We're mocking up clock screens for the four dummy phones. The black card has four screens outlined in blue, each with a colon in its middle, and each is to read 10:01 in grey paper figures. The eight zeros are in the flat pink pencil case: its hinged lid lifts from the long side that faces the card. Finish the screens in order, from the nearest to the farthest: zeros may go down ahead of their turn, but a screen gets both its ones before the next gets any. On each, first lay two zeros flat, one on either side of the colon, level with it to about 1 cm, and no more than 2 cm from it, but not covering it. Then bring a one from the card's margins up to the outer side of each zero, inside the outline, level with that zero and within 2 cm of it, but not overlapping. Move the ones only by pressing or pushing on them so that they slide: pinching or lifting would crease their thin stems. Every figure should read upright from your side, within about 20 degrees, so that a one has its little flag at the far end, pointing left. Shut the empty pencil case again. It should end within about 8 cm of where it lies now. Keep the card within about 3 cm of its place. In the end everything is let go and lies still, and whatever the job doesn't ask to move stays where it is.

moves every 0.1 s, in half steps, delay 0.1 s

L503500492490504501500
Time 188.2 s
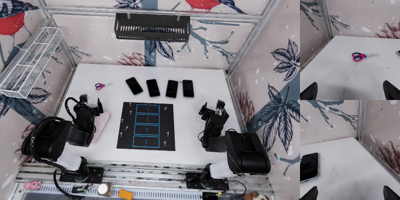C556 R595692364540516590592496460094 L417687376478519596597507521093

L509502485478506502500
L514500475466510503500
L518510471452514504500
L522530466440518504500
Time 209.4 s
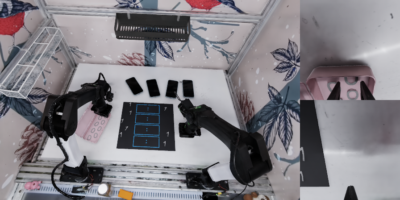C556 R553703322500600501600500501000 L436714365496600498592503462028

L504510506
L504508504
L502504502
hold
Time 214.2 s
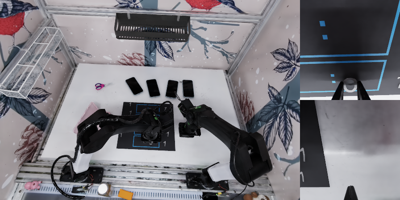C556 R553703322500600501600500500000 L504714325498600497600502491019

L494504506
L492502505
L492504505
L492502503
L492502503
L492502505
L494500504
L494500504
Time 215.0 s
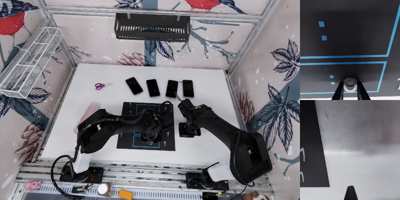C556 R553703322500600501600500500000 L504715325498600497600502492019

L496500502
hold
hold
hold
hold
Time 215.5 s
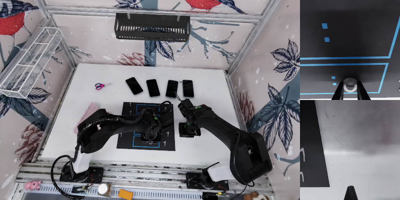C556 R553703322500600501600500500000 L503715326497600497600502492019

hold
hold
L500500500500502500514
L500500500500502500508
hold
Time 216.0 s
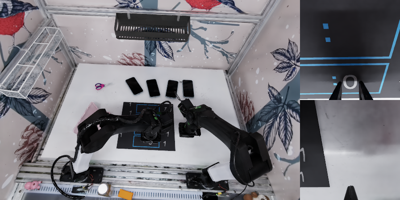C556 R553703322500600501600500500000 L503715326497600497600503492030

hold
hold
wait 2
L498466500
L496434502
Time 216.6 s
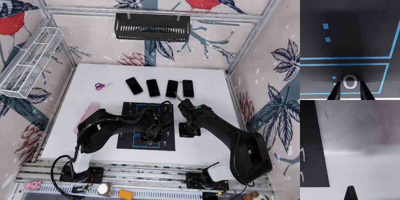C556 R553704322500600501600500500000 L503715326496600497600503492028

L457428521502504498500
L423428542504508494500
L384444555504512494500
L370464558504516496500
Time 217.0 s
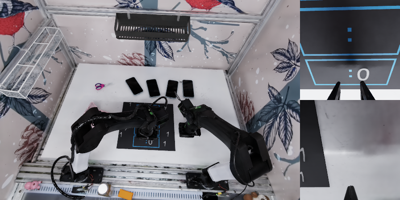C556 R553704322500600501600500500000 L491707331495600496600504492028

L372480556504520496500
L378488555504524496500
L384486559505526492500
L387484565509528489500
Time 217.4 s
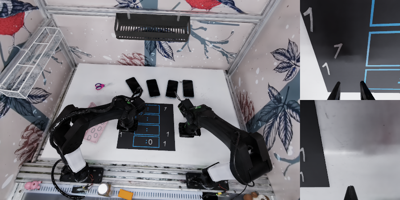C556 R553704322500600501600500500000 L467707339493600493599506488028

L387484565509530489500
L387486565509530491500
L389488565510532493500
L388490563510532493500
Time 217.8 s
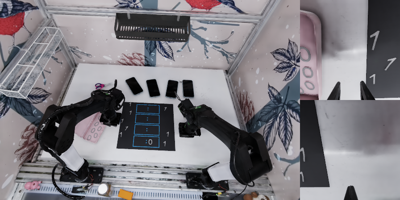C556 R553704322500600501600500500000 L448707347494600493598505483028

L416504552512528493500
L443520540512526495500
L480518528510522495500
L501512520508516495500
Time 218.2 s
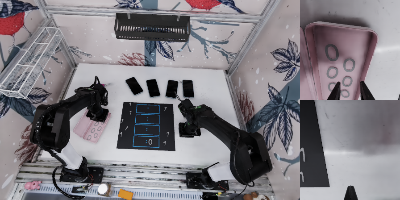C556 R553704322500600501600500500000 L432710353495600495596504474028

L507500519508510495500
L507496518508504495500
L507496514508502495500
L507496514508502495500
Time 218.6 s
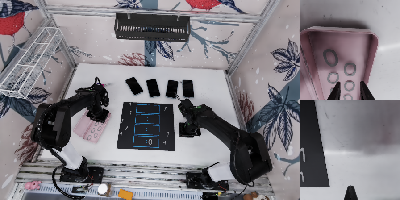C556 R553704322500600501600500500000 L433710354495600496595504470028

L505496512506502496500
L505496508
L502496504
L504496502
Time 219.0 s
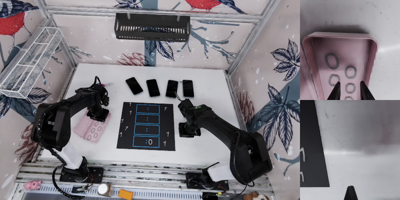C556 R553704322500600501600500500000 L433710356495600498595504469028

L504496502
L502496500
L502496500
L500496500
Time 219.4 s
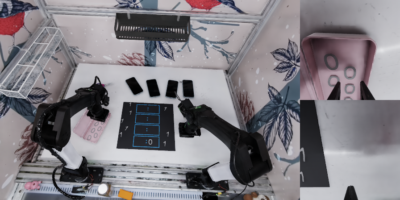C556 R553704322500600501600500500000 L433710356496600498595503469028

L500496502
L500496500
L500496500
L500496500
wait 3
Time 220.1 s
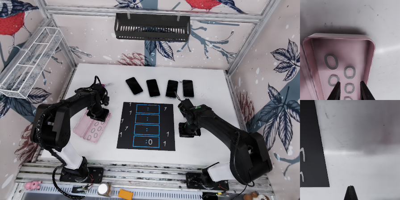C556 R553704322500600501600500500000 L433710356496600499595503469028

hold
L500512500
L500526502500502500500
L500532502
L500538500
L500532500
L500526498
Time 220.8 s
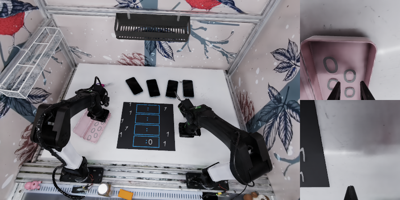C556 R553704322500600501600500500000 L433712356497600500595503469028

L500520498
L500520496
L500518496
L498518494
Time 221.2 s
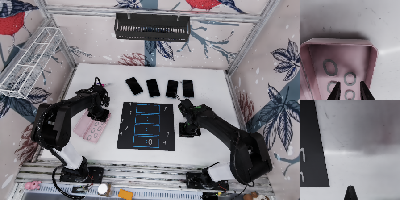C556 R553704322500600501600500500000 L433713357497600501595503469028

L498516494
L500510496
L500504500
hold
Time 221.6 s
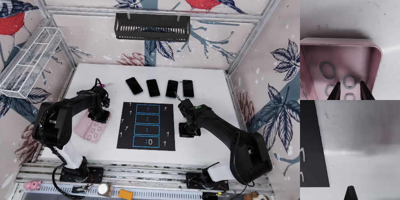C556 R553704322500600501600500500000 L433715356496600499595503468028

L500508500
L500514500
L500514500
L500512500
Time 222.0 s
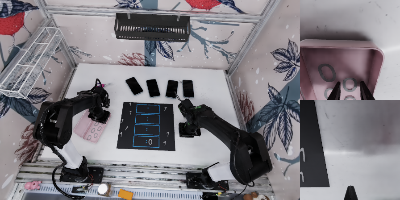C556 R553704322500600501600500500000 L433716356496600499595503468028

L500510498498500502488
L500510496498500502488
L498510496498500502494
L498510496
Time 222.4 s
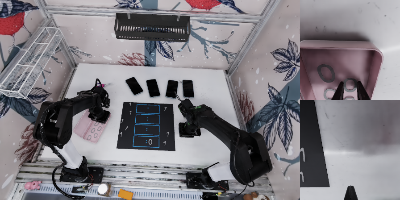C556 R553704322500600501600500500000 L434716356497600499595503468019

L498510496
L498510496
L498510496
L498510496
L498510496
L498510496
L498510496
L498510496
L498510496
L498510496
L498490498
L498472500
L500446502
L500422506
L514406499502498502500
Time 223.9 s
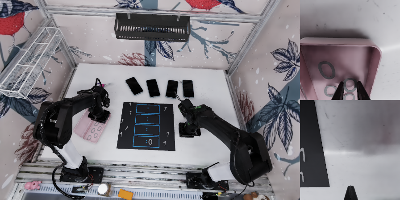C556 R553704322500600501600500500000 L433714356497600497595502468019

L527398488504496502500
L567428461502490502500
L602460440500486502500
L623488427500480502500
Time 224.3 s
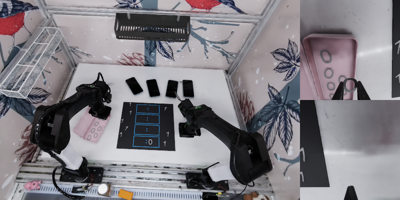C556 R553704322500600501600500500000 L443703353497600499594502467019

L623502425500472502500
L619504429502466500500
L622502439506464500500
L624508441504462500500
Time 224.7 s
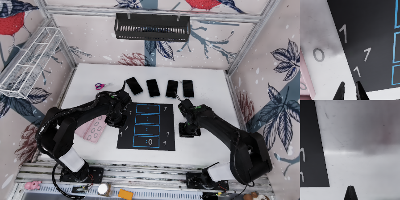C556 R553704322500600501600500500000 L464705340496600497596503472017

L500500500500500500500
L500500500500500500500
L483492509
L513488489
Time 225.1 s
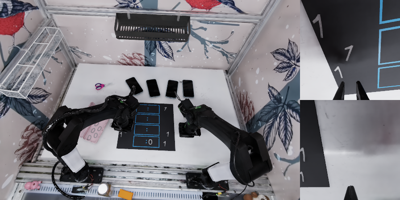C556 R553704322500600501600500500000 L467708338495600495597504476017

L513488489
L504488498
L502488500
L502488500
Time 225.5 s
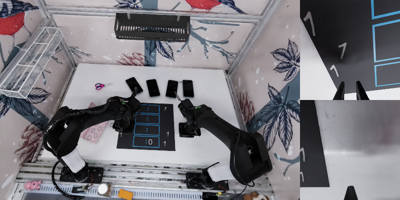C556 R553704322500600501600500500000 L469708336495600495596504473017

L487470509
L473450518
L443456540504508498513
L418470560506516498513
L403498567506524498507
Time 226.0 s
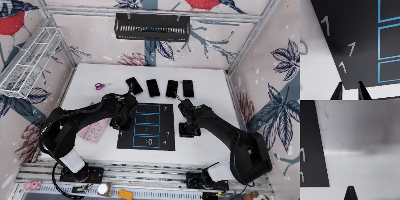C556 R553704322500600501600500500000 L462703342497600496597502475029

L400516564506532498500
L425532546506532500500
L451540536506530498500
L480530524506524500500
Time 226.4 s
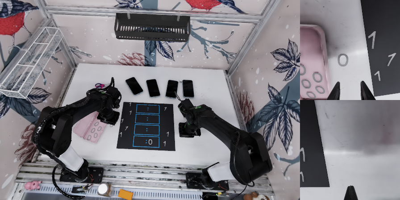C556 R553704322500600501600500500000 L448706349497600497595502469029

L495520516504518500500
L499510512502510500500
L499508508
L496508506
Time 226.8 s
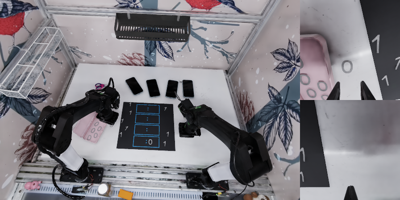C556 R553704322500600501600500500000 L447708351498600500592502461029

L496508504
L496506504
L498502504
hold
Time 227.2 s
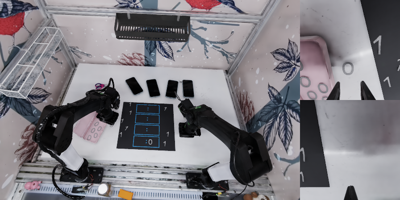C556 R553704322500600501600500500000 L447709351497600499592502460029

hold
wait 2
L496518502500496502500
L494538502500494502500
L494544502498494502500
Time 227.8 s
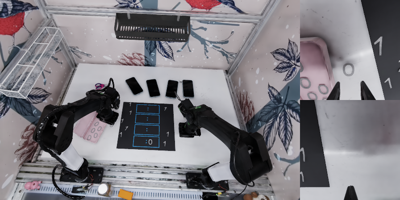C556 R553704322500600501600500500000 L447711352497600500592502460029

L494540498
L498522500
L500510500
L500504498
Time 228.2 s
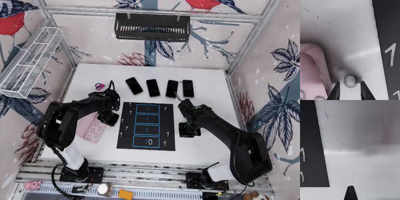C556 R553704322500600501600500500000 L446715352497600499592503461029

L498504494
L498504494
L497504492
L498502494
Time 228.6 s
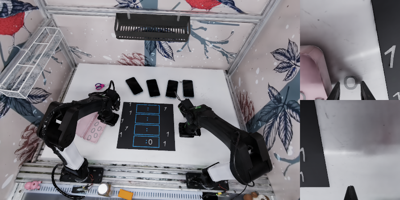C556 R553704322500600501600500500000 L446715352497600499592503461029

L498502496
hold
hold
L500506498
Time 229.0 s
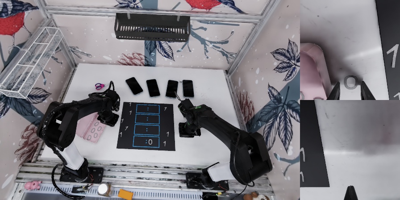C556 R553704322500600501600500500000 L446716352496600498592503462029

L500512498
L500512498
L502512500
L500512498500500500487
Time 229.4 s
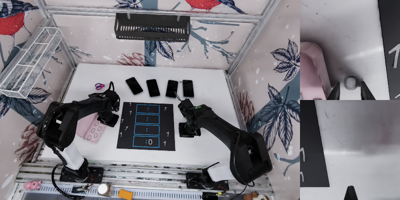C556 R553704322500600501600500500000 L446716351496600498593503462029

L500512498500500500487
L500512496500500500492
L500512496
L498512496
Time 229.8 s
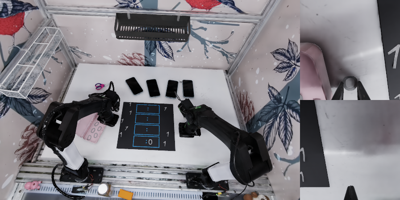C556 R553704322500600501600500500000 L446716351497600499593503462019

L498512496
L500512496498502502507
L500512496
L500512496
L498512496
L498512496
L500512496
L500510496
L498512496
L500492498
L500472502
L500446504
L502422506
L516410499502498498500
L529406486502496498500
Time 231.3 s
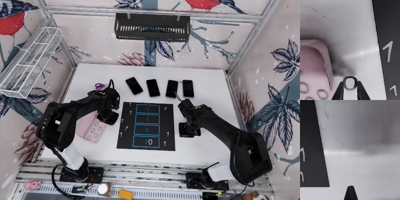C556 R553704322500600501600500500000 L446711352496600498593503463019

L567438459500488500500
L602472436498482500500
L623498423498476500500
L623508427500466500500
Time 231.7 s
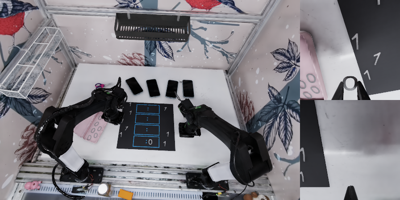C556 R553704322500600501600500500000 L461703345496600499594503465019

L621514433500460500500
L626520438500458498500
L626518446504460498500
L627516450504460496500
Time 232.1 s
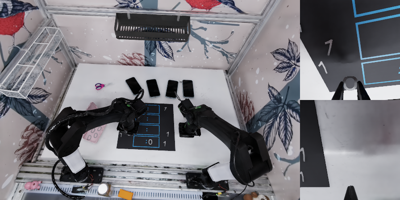C556 R553704322500600501600500500000 L477707333494600497597505476019

L594528469504468496500
L561540483504474496500
L528536496502482496500
L516528501502490496500
